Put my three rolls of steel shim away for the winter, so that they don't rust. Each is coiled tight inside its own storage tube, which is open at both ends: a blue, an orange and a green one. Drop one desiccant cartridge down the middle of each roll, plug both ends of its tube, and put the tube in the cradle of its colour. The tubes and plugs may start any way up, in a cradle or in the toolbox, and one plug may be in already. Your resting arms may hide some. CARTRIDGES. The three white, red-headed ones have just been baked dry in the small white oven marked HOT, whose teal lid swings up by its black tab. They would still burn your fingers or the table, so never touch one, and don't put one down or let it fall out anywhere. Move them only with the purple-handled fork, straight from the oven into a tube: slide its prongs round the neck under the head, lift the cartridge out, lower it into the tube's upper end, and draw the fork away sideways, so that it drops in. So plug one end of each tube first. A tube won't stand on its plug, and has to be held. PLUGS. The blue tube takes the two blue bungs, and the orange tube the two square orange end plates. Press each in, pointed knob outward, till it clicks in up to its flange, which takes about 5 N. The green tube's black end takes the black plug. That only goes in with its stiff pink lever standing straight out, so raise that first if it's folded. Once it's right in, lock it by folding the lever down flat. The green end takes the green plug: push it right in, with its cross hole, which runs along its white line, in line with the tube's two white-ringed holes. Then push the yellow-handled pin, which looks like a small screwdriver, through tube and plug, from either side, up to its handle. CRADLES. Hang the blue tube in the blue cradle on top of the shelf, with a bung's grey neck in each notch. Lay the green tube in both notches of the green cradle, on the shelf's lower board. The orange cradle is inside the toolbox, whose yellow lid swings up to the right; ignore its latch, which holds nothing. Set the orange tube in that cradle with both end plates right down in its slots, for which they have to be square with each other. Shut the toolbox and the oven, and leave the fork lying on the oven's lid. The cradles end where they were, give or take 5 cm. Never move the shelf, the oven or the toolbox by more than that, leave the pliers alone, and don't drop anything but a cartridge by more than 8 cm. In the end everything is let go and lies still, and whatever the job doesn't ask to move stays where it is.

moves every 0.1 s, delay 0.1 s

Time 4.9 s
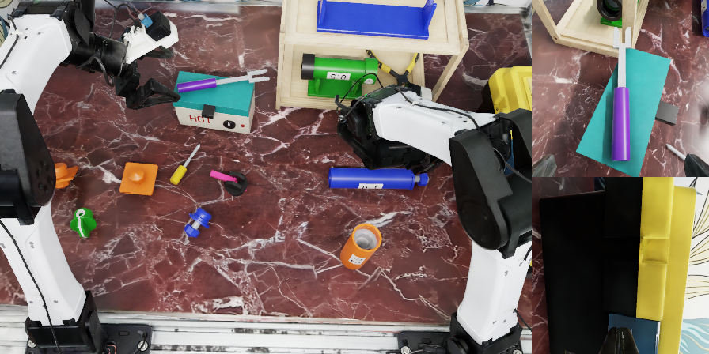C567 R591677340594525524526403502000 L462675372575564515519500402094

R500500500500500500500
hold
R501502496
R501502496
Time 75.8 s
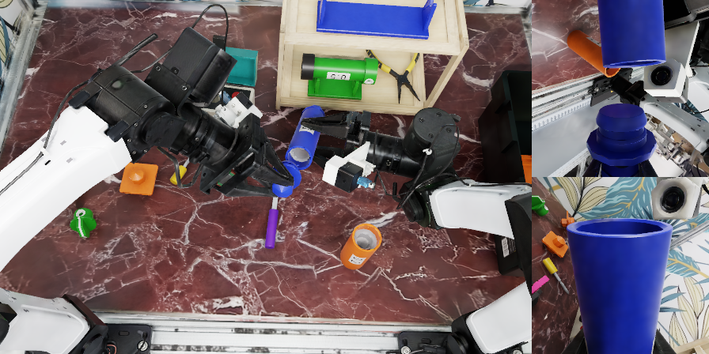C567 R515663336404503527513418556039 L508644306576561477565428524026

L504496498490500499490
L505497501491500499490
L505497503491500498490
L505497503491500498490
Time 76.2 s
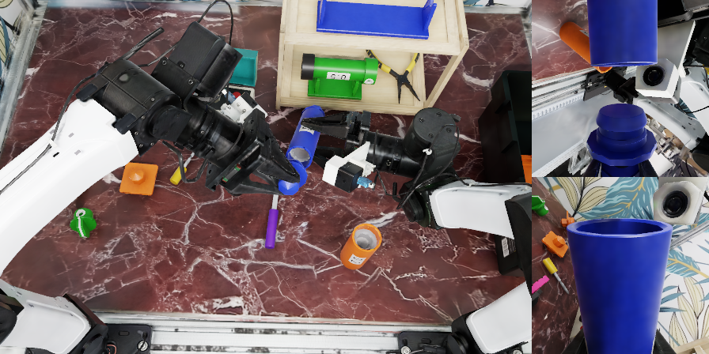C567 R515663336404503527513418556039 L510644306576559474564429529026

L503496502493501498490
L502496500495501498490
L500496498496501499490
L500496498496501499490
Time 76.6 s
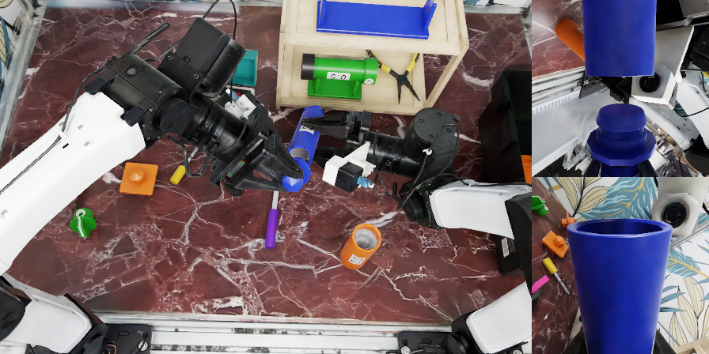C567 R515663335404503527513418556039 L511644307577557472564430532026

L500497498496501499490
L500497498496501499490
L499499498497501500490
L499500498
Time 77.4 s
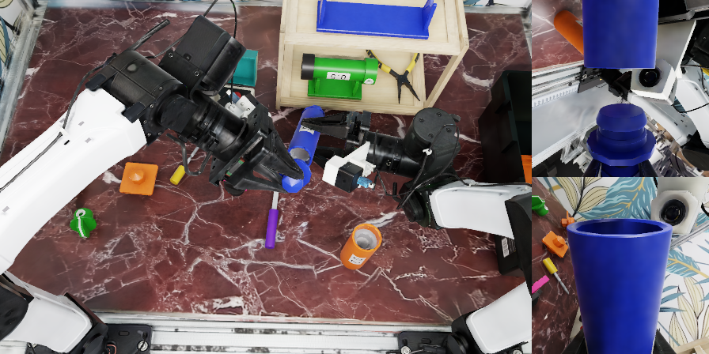C567 R515663335404503527513418556039 L511643307577556469564431534026

hold
R501500497 L502504502
R502500495 L503507504
R502500495 L503507504
R501500496 L503507504
R501500498 L503506504
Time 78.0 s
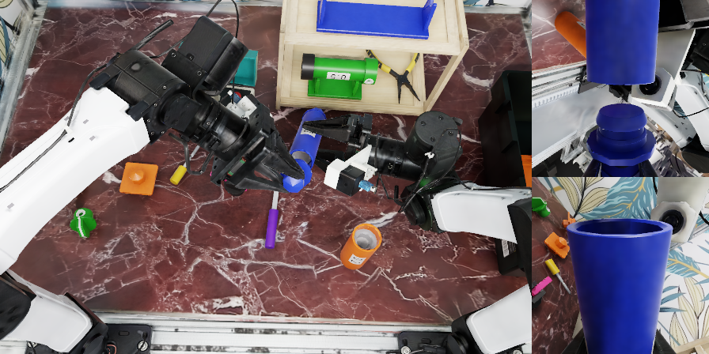C567 R516663334404503527513418556039 L512644307577556469564431534026

R501500498 L503506504
R501500498 L503508504
R501500498 L503508504
R500500498 L503508504
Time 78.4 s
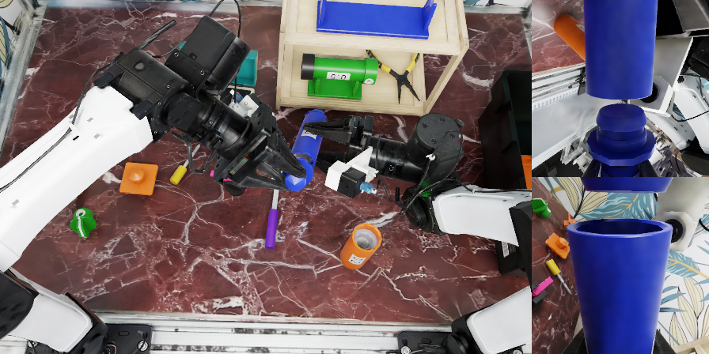C567 R516663333404503527513418556039 L512645308577556469564431534026

R500500498 L503508503
L502507503
R500501499 L502507502
R500501499 L502507502
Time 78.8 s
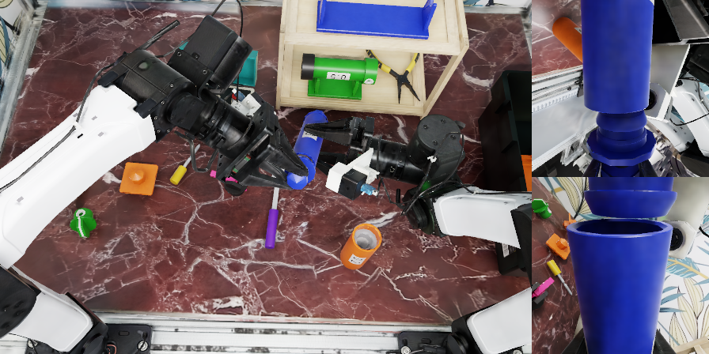C567 R516662333404503527513418556039 L513645309577556469564431534026

L501507502
L501506501
L501506501
L501506501
L500506501
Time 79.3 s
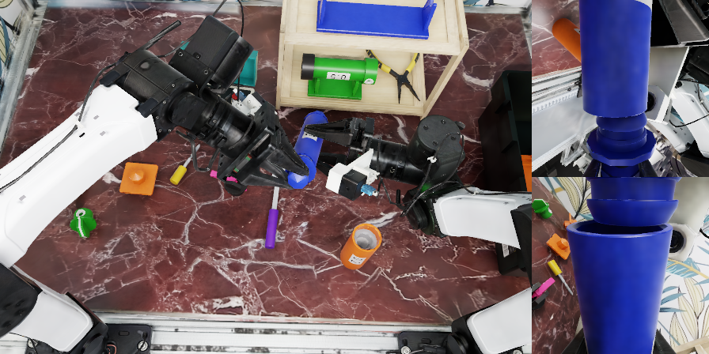C567 R516663333404503527513418556039 L513645309577556470564430534026

L500506500
L500505500
L500503500
hold
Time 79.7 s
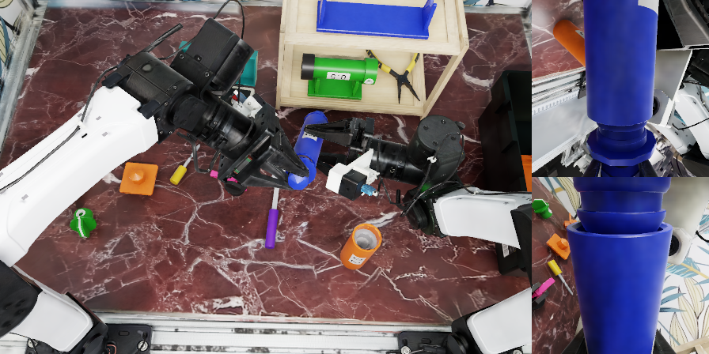C567 R516663333404503527513418556039 L513647309577556469564430533026

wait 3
L500501501
L500501501501500500490
L500502503
L500504505
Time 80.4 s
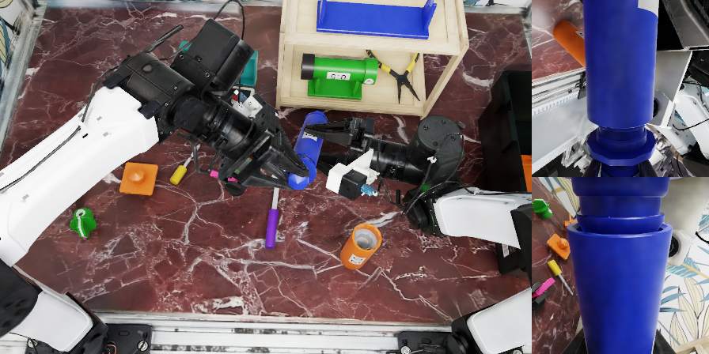C567 R516663333404503527513418556039 L514647309577556470564430533026

R499499499 L501505507
R499499498 L501506509
R498498498501499500490 L502506509
R498497498 L501505509
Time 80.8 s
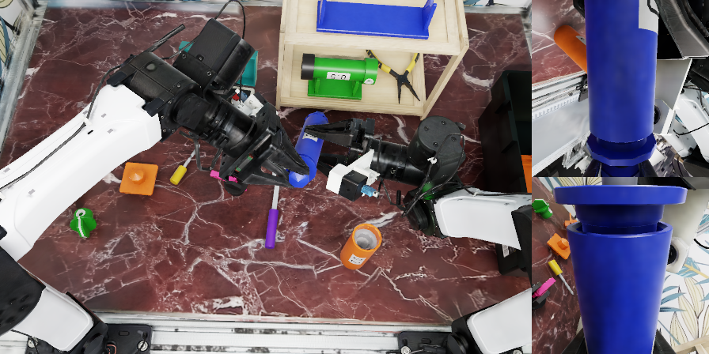C567 R517663332404504527513418556039 L514648311577556469563430533026

R497495497 L501506510
R496494496502497501490 L502507512
R496493495503496501490 L502508513502498502490
R495491494504496502490 L503509515502498502490
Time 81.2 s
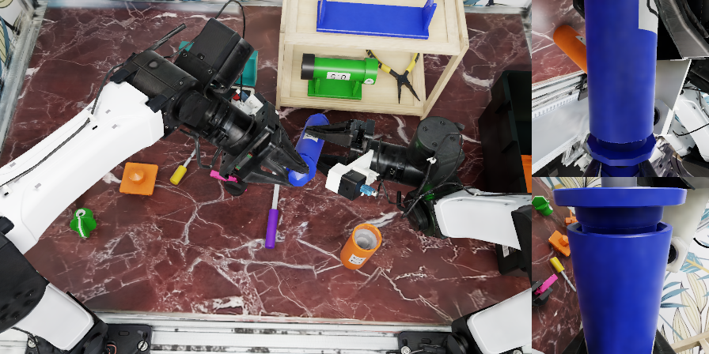C567 R517664333404505529513419558039 L514649311578554468563430534026

R495490494504496502490 L502508514503498503490
R495489494505496502490 L502507514503498503490
R494489494505495502490 L502506512503498503490
R494489494505495502490 L501505511504498502490
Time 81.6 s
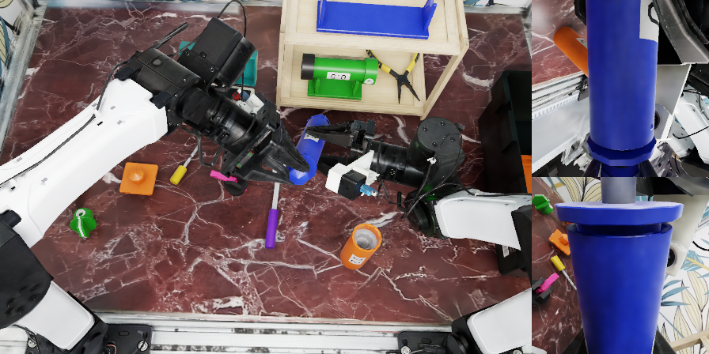C567 R517665333404505529513419558039 L514650313577554467563430534026

R495489495504496502490 L501503509503498502490
R495489495504496502490 L501503509503498502490
R495490495504496502490 L501503509503498502490
R495491496504496502490 L501503509503498502490
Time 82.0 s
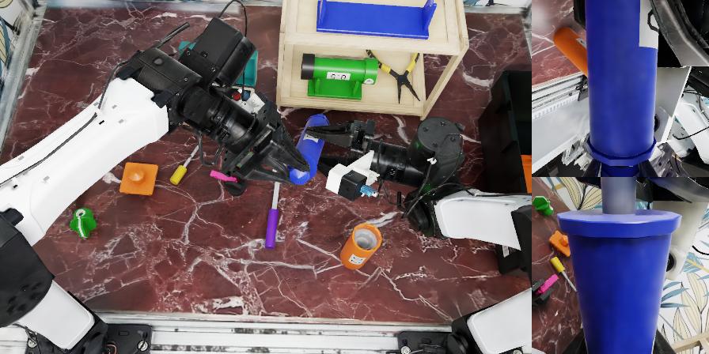C567 R517664333404505528513419557039 L514650313577554467563430534026

R496491496504497502490 L501504509503497502490
R496491496504497501490 L501504510503497502490
R496492496504497501490 L501504510503497502490
R497493498503497501490 L501502506503498502490
R498494500503498501490 L502500502503499501490
R499495501502499501490 L502499499
R500496502 L501497497
R500496502 L500497499
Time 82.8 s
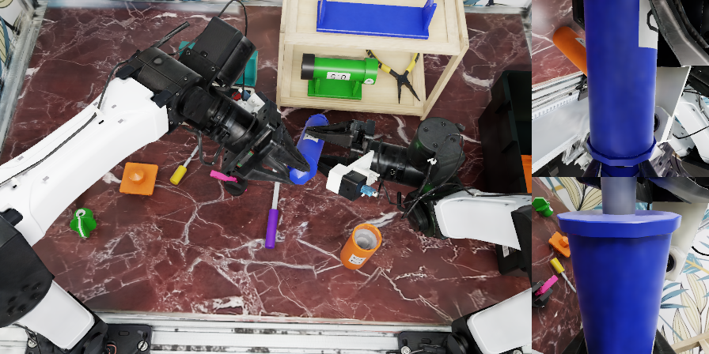C567 R517664332404504528513419557039 L514650313578554467563430533026

R500497502
R500498502 L500500500502499501518
L500500500501499501518
L500500500501499501516
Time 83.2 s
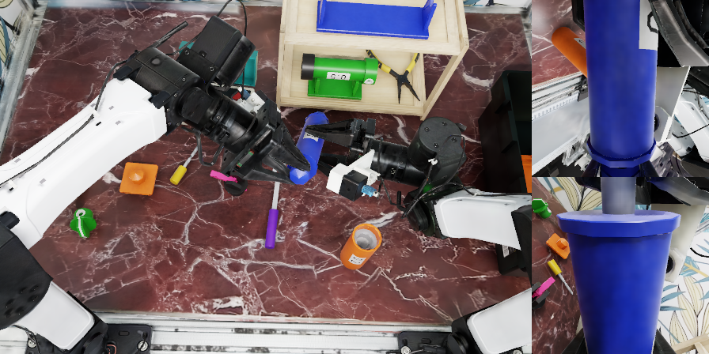C567 R516662332404503527513418555039 L514650313578554468563429533035

R502506504498503499490 L500499498
R502506504498503499490
R502506504498503499490 L499500498
R502506504498503499490 L495498501
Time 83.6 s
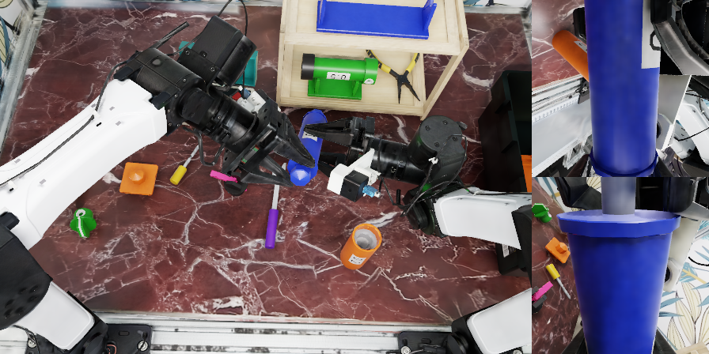C567 R516661332403502525513417554039 L515650313578555469563429532043

R502506504498503499490 L491496503500499500500
R502506504498503499490 L484491505
R502506503498502499490 L479486505
R510500503497507497490 L475481506
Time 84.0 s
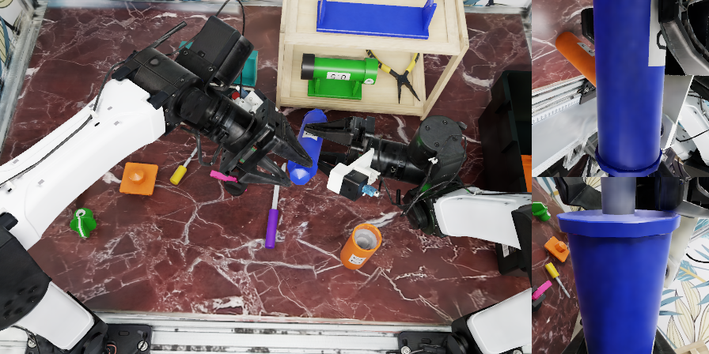C567 R516661332404502526513417554039 L513650314577556470564430533043

R519494503496511495490 L476477505
R524490501496514493490 L470487497501503496500
R527491502496516492490 L464498491500505494500
R521503502494513492490 L469502487499506494500
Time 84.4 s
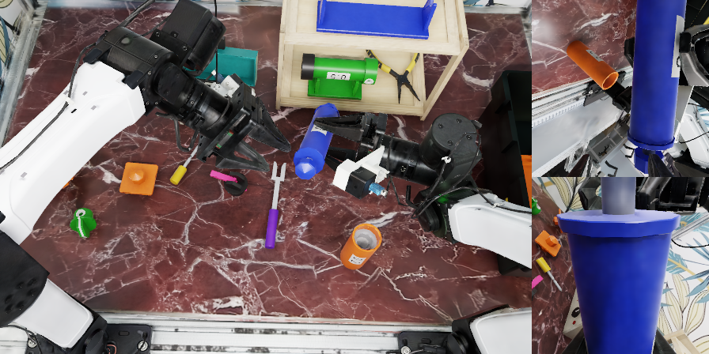C567 R520655332406503534516416551039 L505648318577558473563430533043

R520512503491513491490 L474507479498507492500
R521514503491513491490 L479511473498508489500
R523508502493514491490 L479515470497508488500
R525501502495515490490 L484516471495507488500
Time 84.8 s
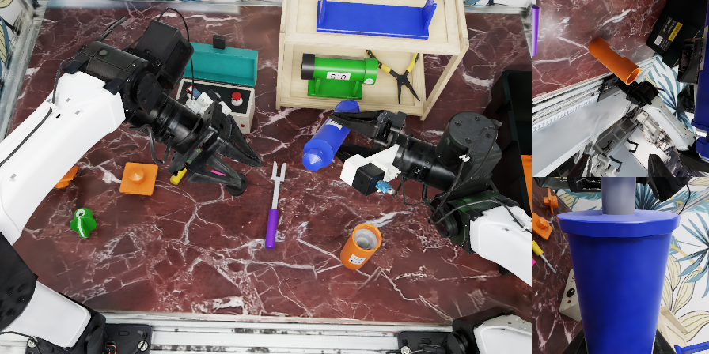C567 R526653333411509545518416552039 L495655314577556470564430532043

R527498503495516489490 L491516471493507489500
R527496505495517489490 L495516470491507490500
R529488509496518488490 L503515471487507493500
R531483510496520486490 L510515471482507495500
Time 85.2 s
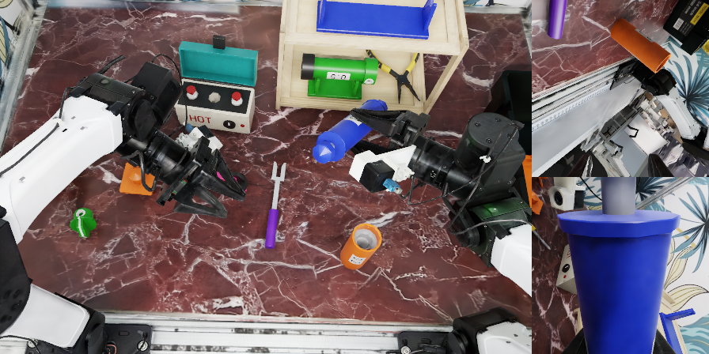C567 R533650333420517558518416550039 L490665305577551461564430533043

R531481510496520486490 L518514476478506500500
R530482509496519486490 L524514480475505503500
R528485509495517487490 L529509489476502507500
R526485509494516487490 L532505496476500509500
